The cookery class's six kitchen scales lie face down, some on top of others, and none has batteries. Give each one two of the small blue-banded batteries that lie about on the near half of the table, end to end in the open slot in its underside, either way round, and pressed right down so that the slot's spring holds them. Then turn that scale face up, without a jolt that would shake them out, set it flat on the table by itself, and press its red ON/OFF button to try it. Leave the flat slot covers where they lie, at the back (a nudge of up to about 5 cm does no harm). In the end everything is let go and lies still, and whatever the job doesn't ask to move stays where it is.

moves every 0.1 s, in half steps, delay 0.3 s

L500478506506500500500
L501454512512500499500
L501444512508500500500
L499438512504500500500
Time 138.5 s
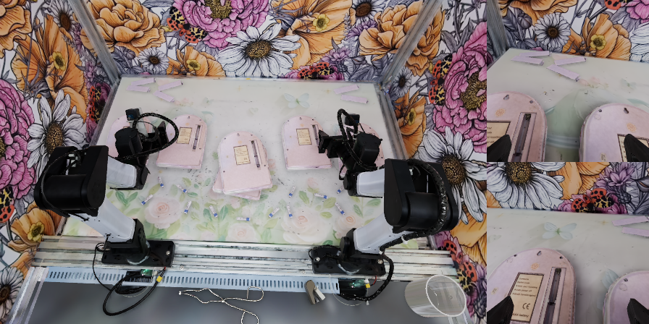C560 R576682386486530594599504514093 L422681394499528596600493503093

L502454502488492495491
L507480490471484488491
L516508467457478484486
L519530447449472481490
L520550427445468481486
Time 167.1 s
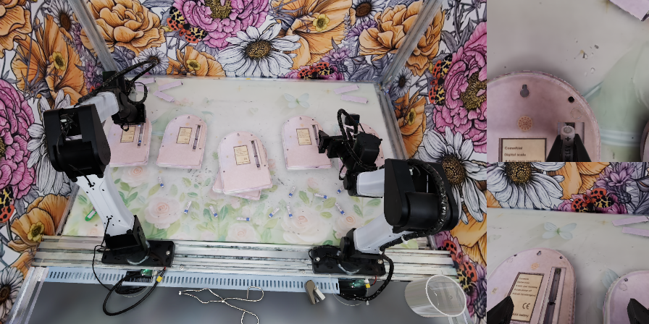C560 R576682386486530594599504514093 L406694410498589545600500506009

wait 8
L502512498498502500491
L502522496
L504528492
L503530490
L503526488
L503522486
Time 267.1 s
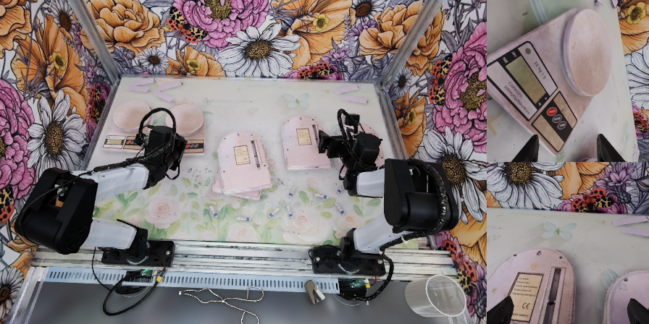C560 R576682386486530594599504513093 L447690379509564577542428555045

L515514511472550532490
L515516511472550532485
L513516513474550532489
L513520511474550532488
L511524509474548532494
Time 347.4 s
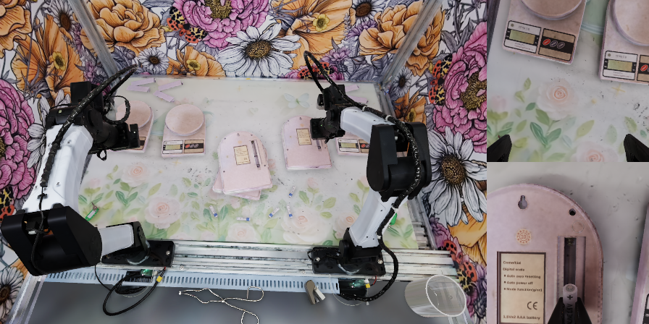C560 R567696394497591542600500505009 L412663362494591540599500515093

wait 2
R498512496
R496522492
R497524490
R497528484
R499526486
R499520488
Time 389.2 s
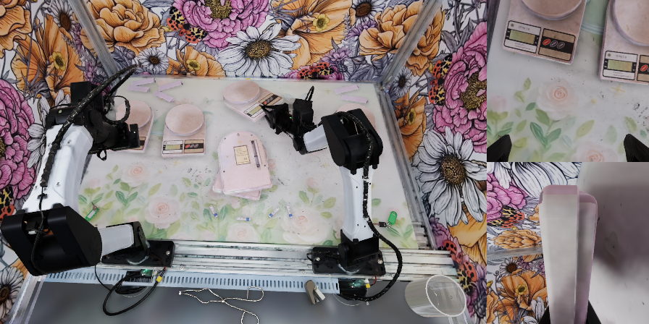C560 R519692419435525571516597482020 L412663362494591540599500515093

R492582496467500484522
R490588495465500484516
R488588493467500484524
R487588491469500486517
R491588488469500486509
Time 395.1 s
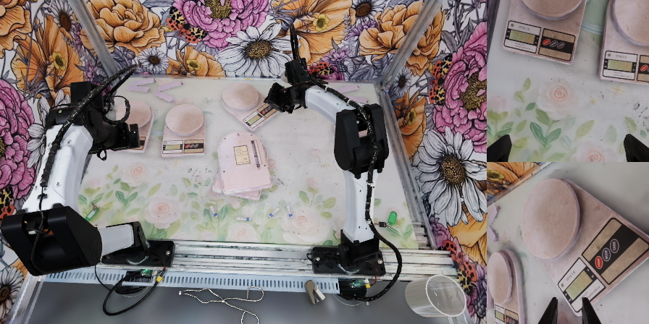C560 R522685421453574547582557493017 L412663362494591540599500515093

R491518527516476467500
R493518524518478469500
R490516531520478471500
R486512531519482479500
R486510531519482479500
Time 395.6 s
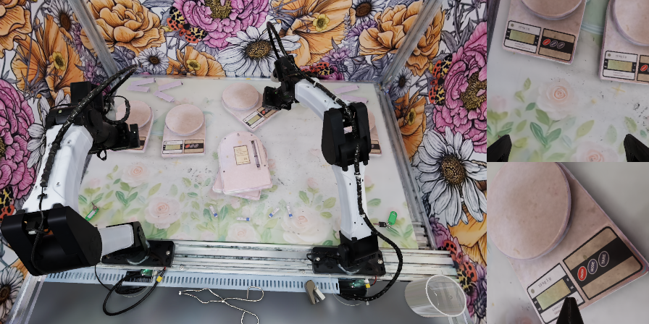C560 R522692423465585540593535508000 L412663362494591540599500515093

R486508531519480477500
R486508533521478475500
R484506531519482479500
R486506529519478473500
R486504531520474467500
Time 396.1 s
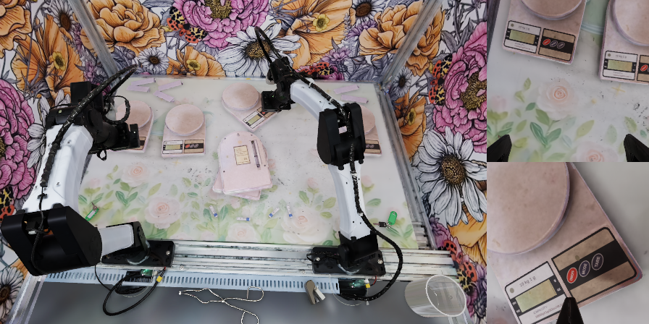C560 R523696423473588538596520520000 L412663362494591540599500515093

R486500531521478473500
R487500527517484483500
R489500527516492491500
R490498531516496497500
R488498531514498499500
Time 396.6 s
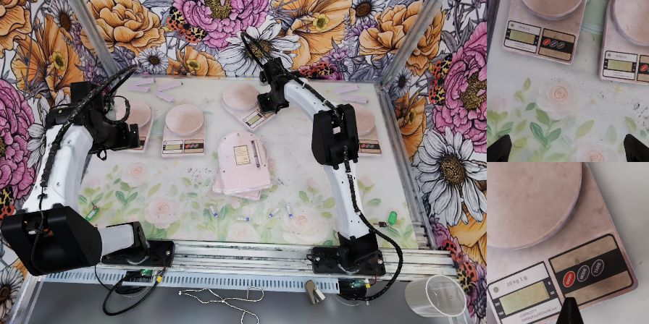C560 R522698423482591538594505533000 L412663362494591540599500515093

R486498529514498499500
R486498529514498501500
R485494525512498501500
R487488519510498501500
R493488512506500502500
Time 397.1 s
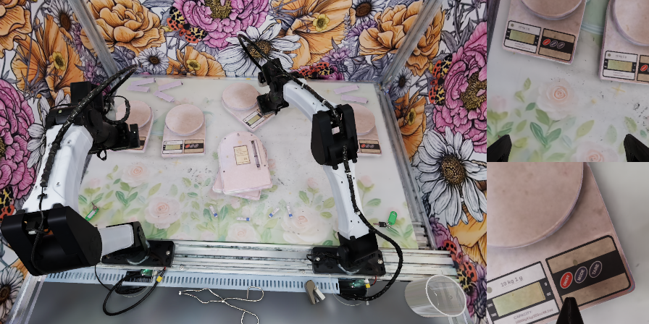C560 R523699424484591539594501535000 L412663362494591540599500515093

R496492506
hold
hold
R502502498
R502502498
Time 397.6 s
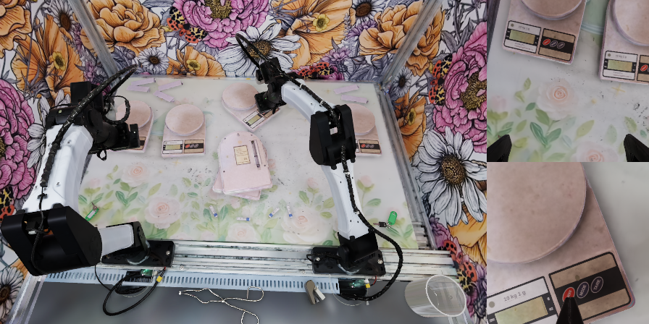C560 R521697427483588544593500536000 L412663362494591540599500515093

R502502498
R502504496
R502504496
R502504496
R502504496
R502502496
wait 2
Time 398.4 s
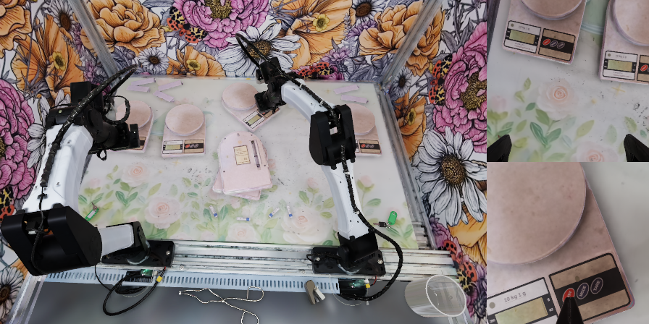C560 R521697427483588544593500536000 L412663362494591540599500515093

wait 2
R500510500
R500520498
R500528498
R500534500
R498530502
R496526504
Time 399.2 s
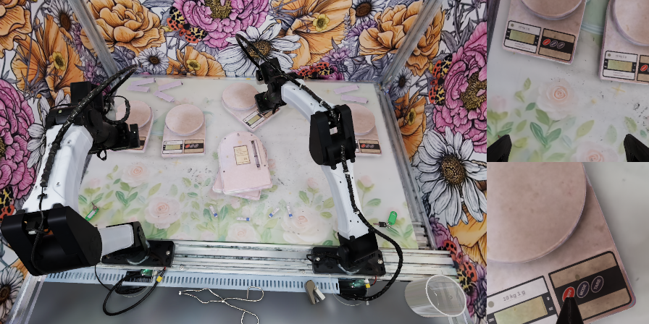C560 R521698426484589543593500536000 L412663362494591540599500515093

R498524504
R498520504
R498520500
R500522498498500500500
R502524494
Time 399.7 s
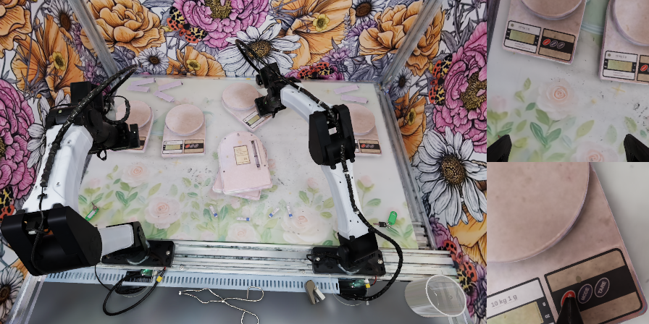C560 R521703426484589543593500536000 L412663362494591540599500515093

R502524492
R502524492
R503524490
R503524488494500498500
R503524488494500498500
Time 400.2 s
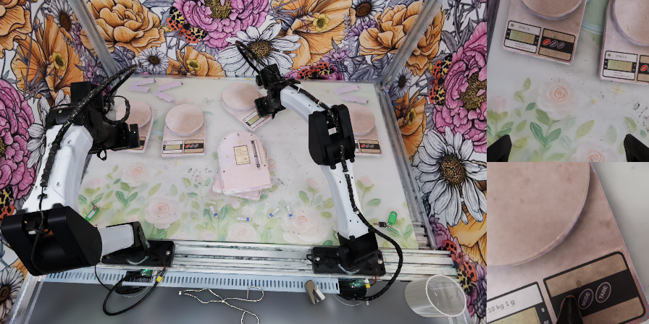C560 R521703427483588544593500536000 L412663362494591540599500515093

R505524486492500496500
R505524486492500496500
R505524486492500496500
R505524486492500496500
R503496490494500498500
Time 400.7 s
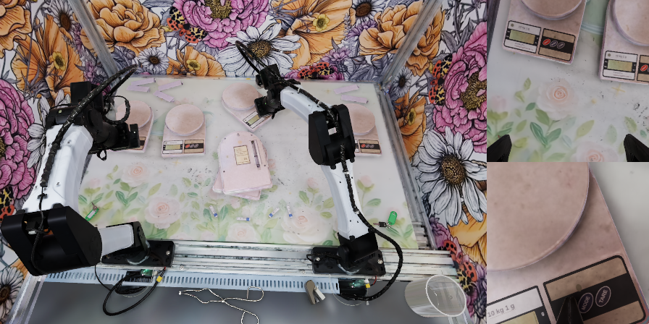C560 R521703427483588545593500536000 L412663362494591540599500515093

R500468496496500498500
R500444496
R500422498
R492418492502498500514
R487428481502496500507
R478428457500494500505
R467410442504494502500
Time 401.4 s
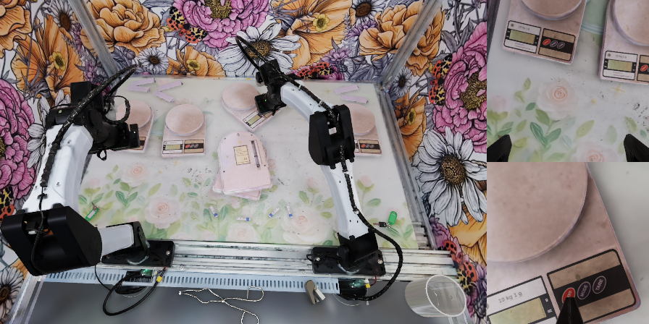C560 R521699426484589542593500536001 L412663362494591540599500515093

R465394440508494504500
R463380442514496505500
R465380446516498505500
R467392440514500505500
R476410457512500505500
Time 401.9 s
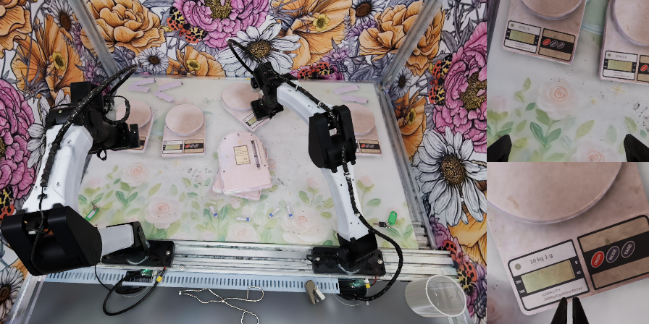C560 R517696415485593534592500539006 L412663362494591540599500515093

R475416455510500505507
R475416451510502503507
R472414437510502503500
R473414447512500503500
R473412447512500505500
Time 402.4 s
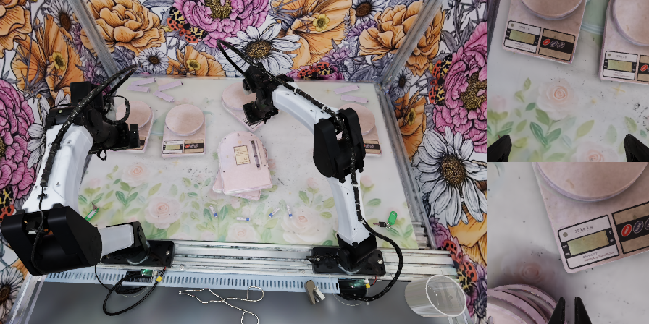C560 R511687402484593534591500542012 L412663362494591540599500515093

R475416445512502505500
R476420433510502503500
R477426447510500505500
R475424445510500505507
R477428443508502506507
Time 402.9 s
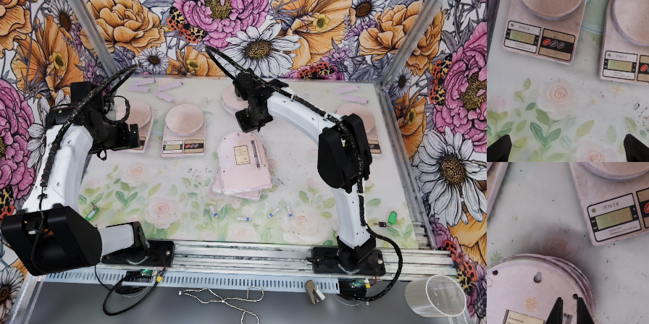C560 R505682390485593534590499543012 L412663362494591540599500515093

R476430431508502504500
R479432443508502506500
R479434441508502506500
R481436441508504506500
R478438429508502506500
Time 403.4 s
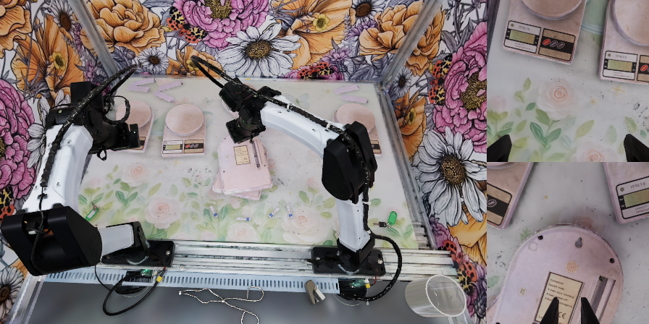C560 R498677376485593532589498546018 L412663362494591540599500515093

R481440443508502506500
R479444441508502508508
R481448441508504508508
R478452431508504506500
R481450445508502506500
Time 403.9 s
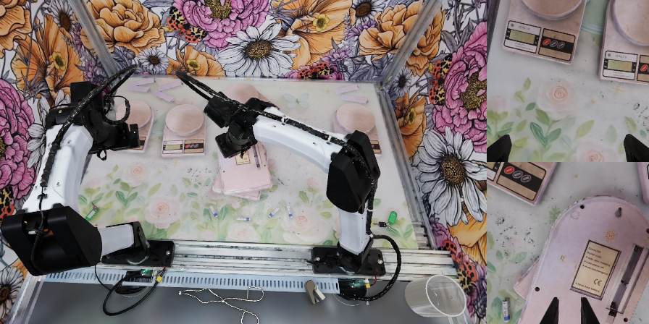C560 R491674361485594531588498548022 L412663362494591540599500515093

R479456445508502508500
R481464445508504508500
R478468435508504508500
R479464447509502510500
R479474451509504510500
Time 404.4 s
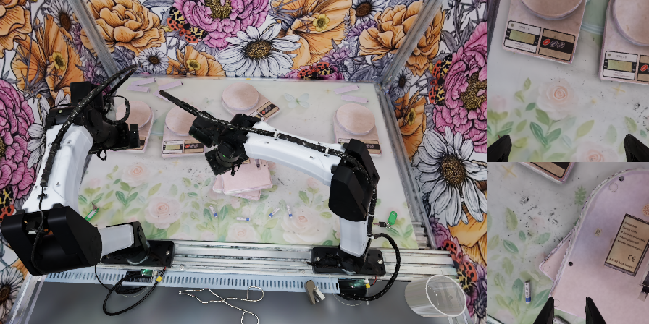C560 R486674349486594530587497550026 L412663362494591540599500515093

R481484455509504510500
R475496451509504510500
R474486461509502514500
R472498474509502516500
R475516483509504514500
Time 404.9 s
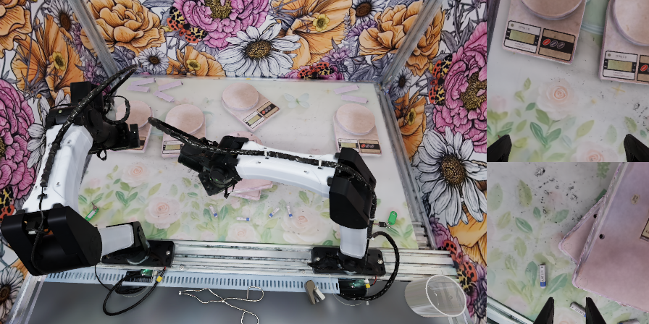C560 R483679335488595529586495551026 L412663362494591540599500515093

R473530481507504514500
R471516488509502514500
R470520496507500514500
R474526505507500512500
R478530509507500510500
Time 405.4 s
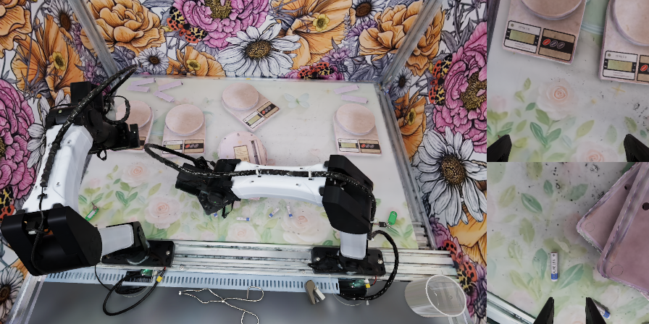C560 R481688327488595528586495551026 L412663362494591540599500515093

R478526509506500508500
R476514507507500510500
R476502507507500512500
R478498507507500510500
R480498509505500510500
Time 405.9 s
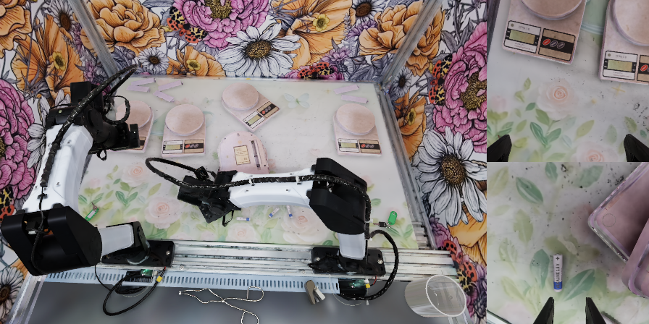C560 R480698325487595528585496552026 L412663362494591540599500515093

R480500509504500508500
R484502507504500508500
R484502507504500508500
R484498507504500508500
R482492507504500508500
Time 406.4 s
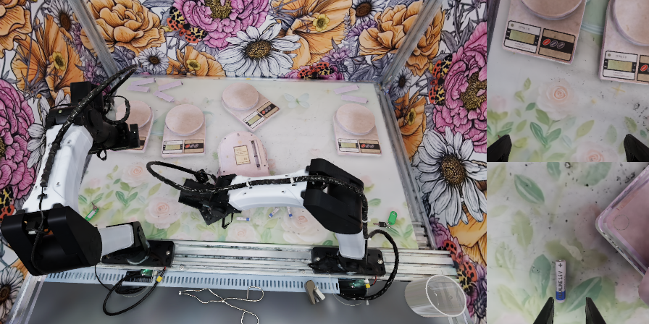C560 R480701325486595529585497552026 L412663362494591540599500515093

R482486507504500508500
R484484507504500506500
R486484507504500506500
R486484507504500506500
R486484507504500506500
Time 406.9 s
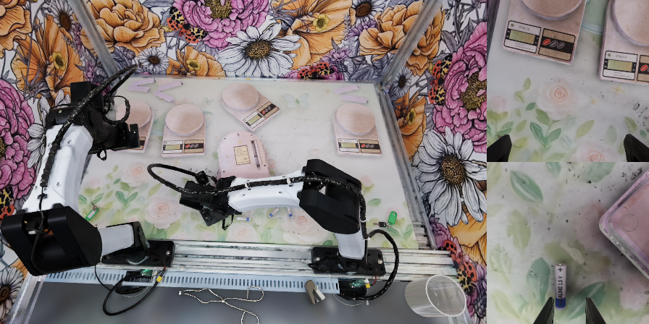C560 R479704325485595529585497552026 L412663362494591540599500515093

R488484507504500504500
R490484507
R490486505
R494490502
R498494500
hold
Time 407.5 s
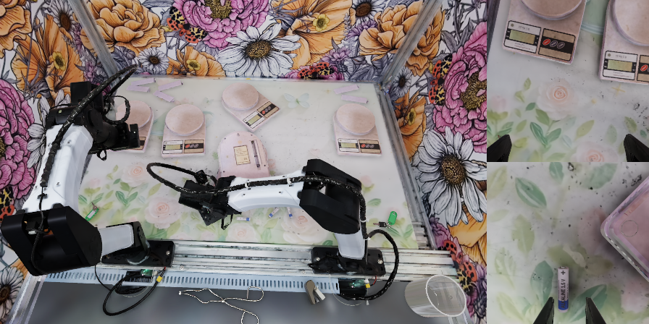C560 R478703326484594530586498552026 L412663362494591540599500515093

hold
hold
hold
hold
hold
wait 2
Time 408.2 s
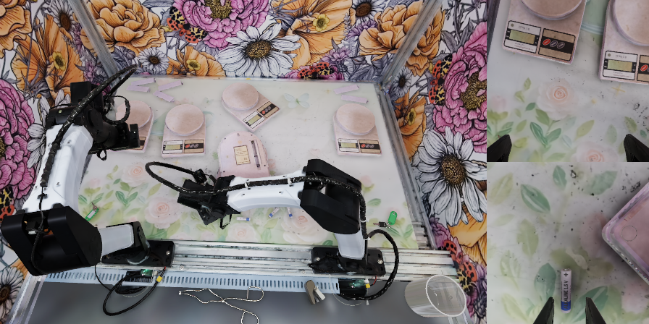C560 R478702326484594531585498552026 L412663362494591540599500515093

hold
R496506500490500495500
R490512501479500489500
R490526501475500487500
R504548496475498485500
R519558489481498485500
R517556487485498489500
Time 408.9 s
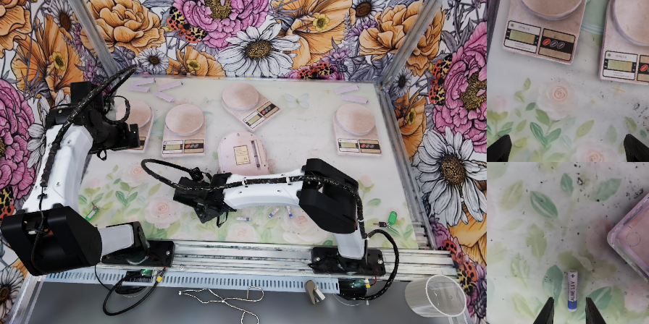C560 R474700327484594529586499552026 L412663362494591540599500515093

R509546489490496493500
R510542491492498494500
R513544489490498493500
R519544489489498491500
R521542489489498491500
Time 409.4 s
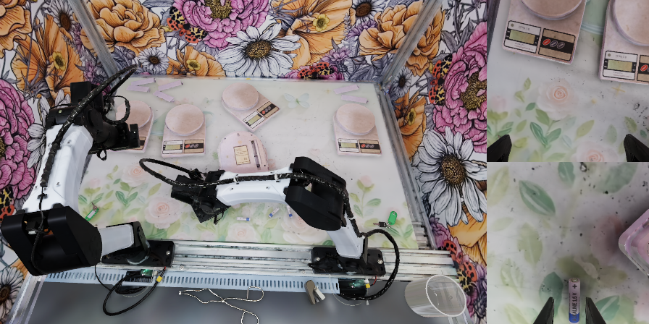C560 R475705327489597523586498551026 L412663362494591540599500515093

R519538489490498493500
R518534491492498492500
R516532491492498494500
R516532493492498494500
R516532491492498494500
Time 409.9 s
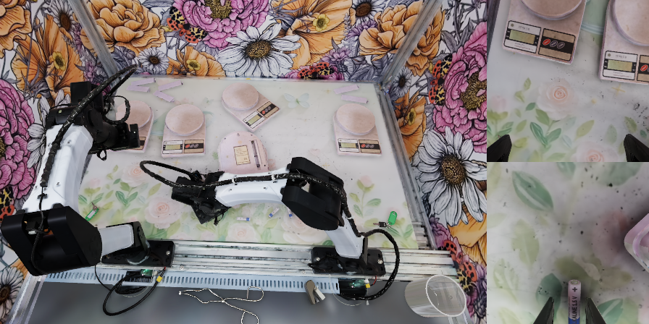C560 R475707326490597521586498551026 L412663362494591540599500515093

R514528493494498494474
R508516498496498496474
R510512499498498496491
R510508497498500496491
R504484502498500498491
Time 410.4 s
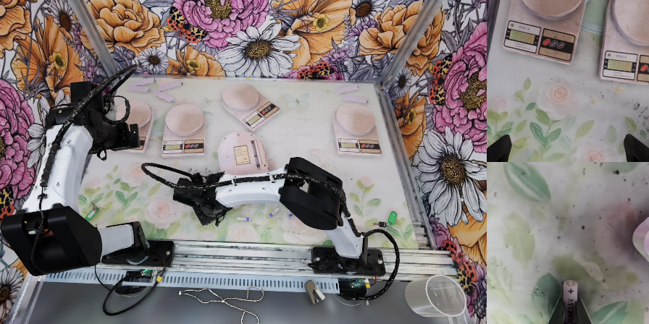C560 R476709325490598519585498552009 L412663362494591540599500515093

R498460504500500502491
R498440504
R494420504
R494404504506506506491
R496394504513510509491
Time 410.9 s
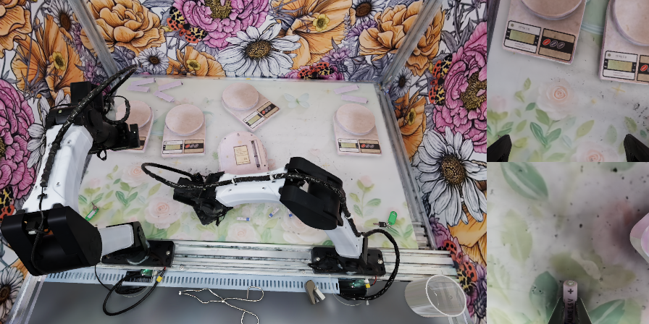C560 R477709325492598519585497552009 L412663362494591540599500515093

R505366512517516511491
R511342519523520511491
R522328535525522511491
R537328544525522511491
R564354567524524507491
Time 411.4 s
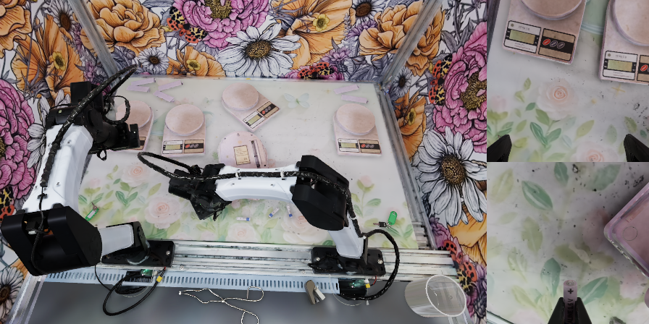C560 R476696327491597521587497549009 L412663362494591540599500515093

R581376586522524505491
R586414595522524503491
R577436590522518505491
R567452578520512505491
R545464552516506505491
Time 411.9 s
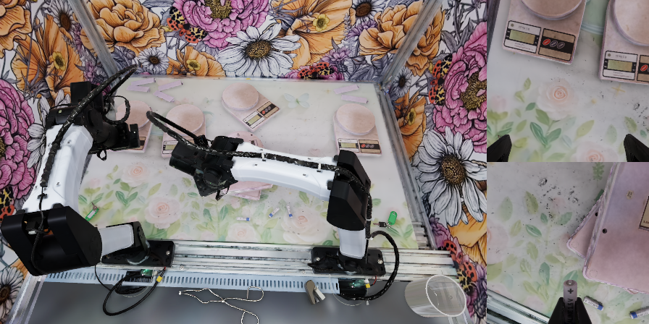C560 R482673337489594533593498538009 L412663362494591540599500515093

R537472554518506507491
R540480562521506509491
R550484573523508511491
R536474562521508511491
R530476562523508513491
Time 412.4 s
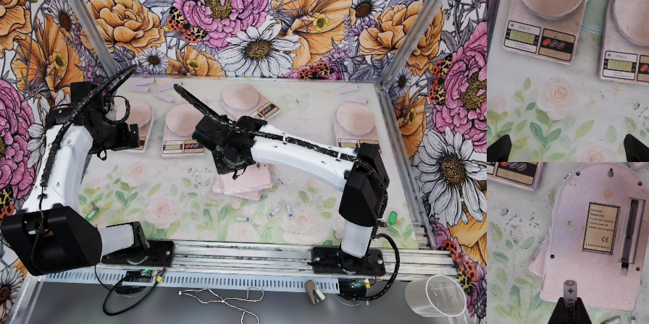C560 R494671349493592539595495530009 L412663362494591540599500515093

R528484565525506513491
R540496568525508511491
R531486558523508511491
R523484559525508513491
R517484553525506513491
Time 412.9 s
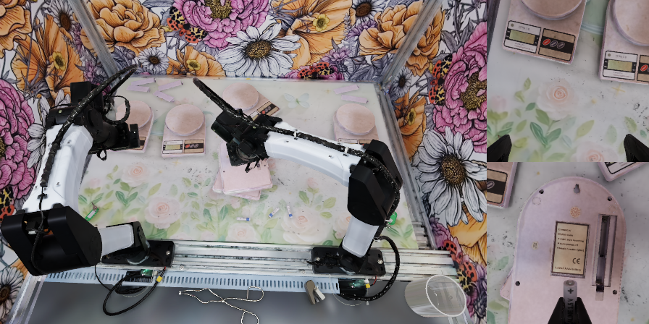C560 R504677361494590543597495523009 L412663362494591540599500515093

R521490549525506513491
R521488549523508511491
R517482545523506511491
R504468536521504511491
R499472524519502509491
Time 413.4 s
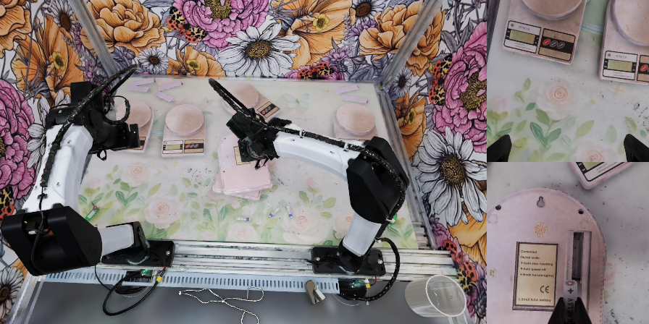C560 R510683367495588547598496519009 L412663362494591540599500515093

R497474514516502507491
R500480508514502507491
R500480504514502505491
R500478506514502507491
R498474506514502507491
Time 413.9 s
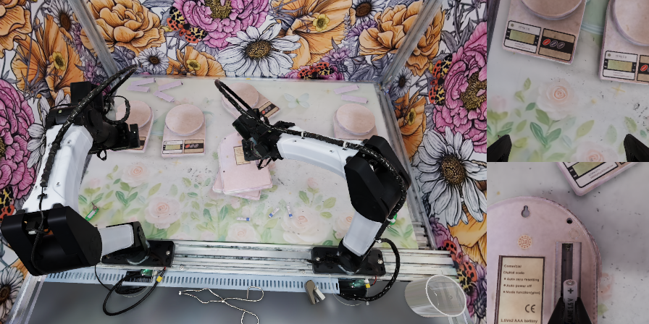C560 R512686370494586550598497517009 L412663362494591540599500515093

R496470506514502507491
R494466508514502507491
R495464510514502507491
R495462510514502507491
R494462508514502507491
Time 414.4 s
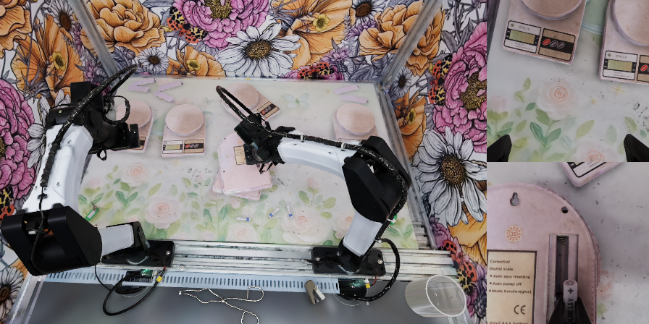C560 R513690369494586550598496517009 L412663362494591540599500515093

R496462508514504507491
R496462508514502507491
R494466508512502505491
R496480506508502504491
R498494504
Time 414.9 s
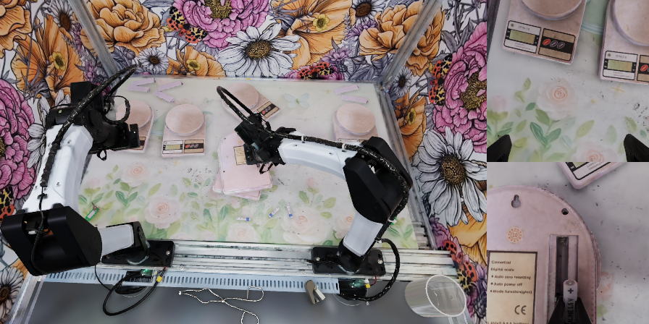C560 R513688370493585552598497517009 L412663362494591540599500515093

hold
hold
hold
R496516494
R491528490498502500491
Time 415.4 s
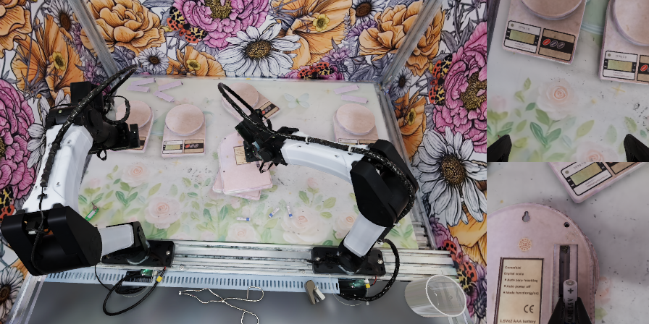C560 R512685371492582556599498517009 L412663362494591540599500515093

R491532488
R495534488
R501536490
R504534492
R504532492
R502528492
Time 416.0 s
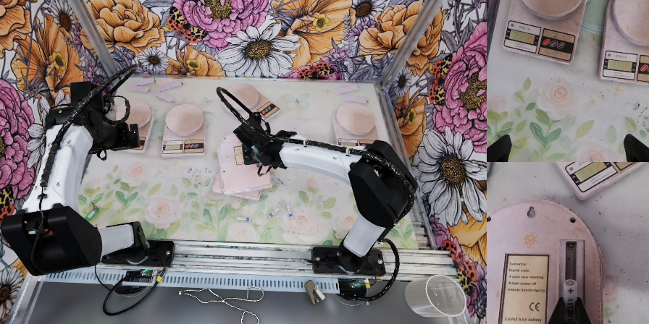C560 R511686369491582557599499516009 L412663362494591540599500515093

R503526488
R503524484
R503518484
R503514484
R505510488
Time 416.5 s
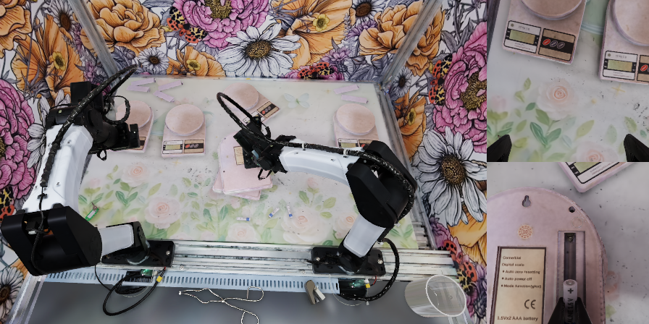C560 R511690367492582557599499516009 L412663362494591540599500515093

R505506490
R504502494
R504502494
R504502494
R504502496
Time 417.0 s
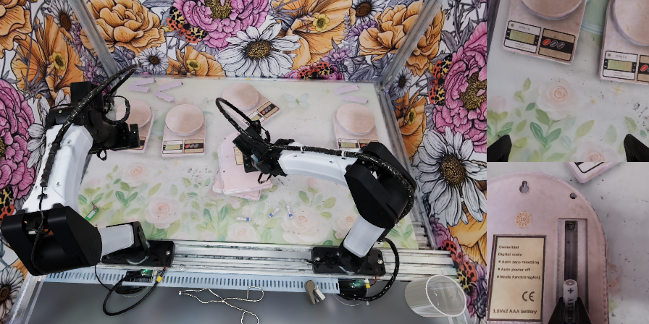C560 R511691365492582556599498516009 L412663362494591540599500515093

R504502496
R504502496
R504502496
R502502496
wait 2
R502500498498500500514
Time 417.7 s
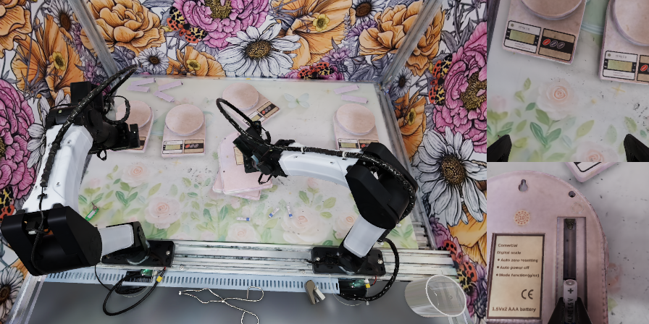C560 R512691365492582556599498516009 L412663362494591540599500515093

R502500498498500500507
R502480498498500500505
R500462498
R500442500
R496426504
R494434500500484502500
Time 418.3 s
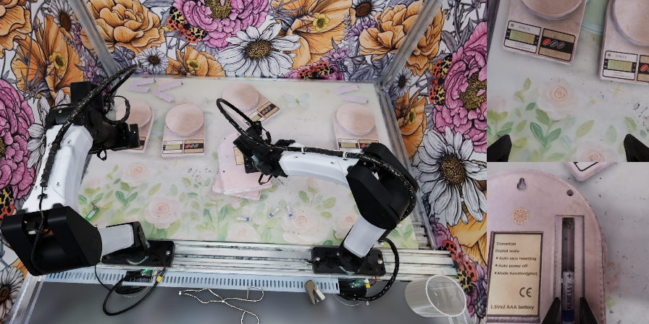C560 R512691364493583556599498515016 L412663362494591540599500515093

R494452496498468498500
R491466474496454496500
R484470459494446494500
R478476435494444494505
R475486417494442494505
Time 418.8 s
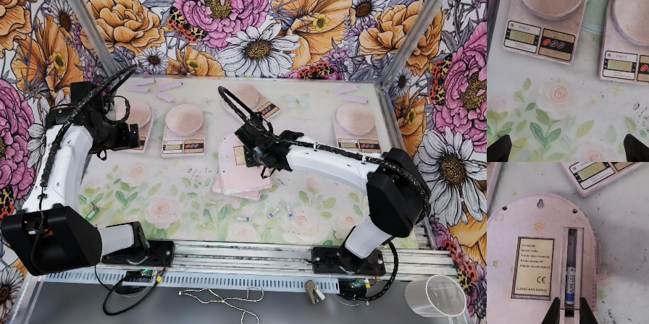C560 R512679363487582556597498524016 L412663362494591540599500515093

R478500429494454494500
R476510427492454494500
R476514425494454494500
R480514435494462496500
R476514429494458498505
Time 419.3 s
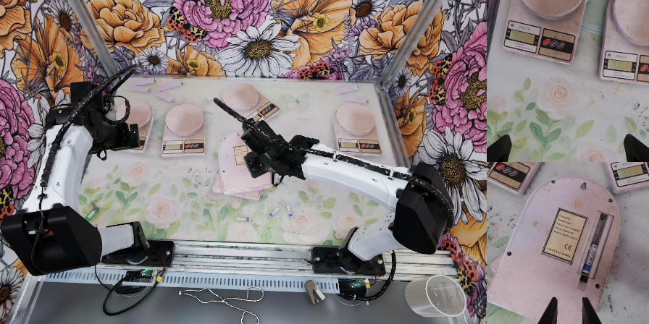C560 R509674353475583549587497549021 L412663362494591540599500515093

R474516427496456498505
R476516437496462498500
R474522435496458500500
R472526435496456500500
R475524443496462502500
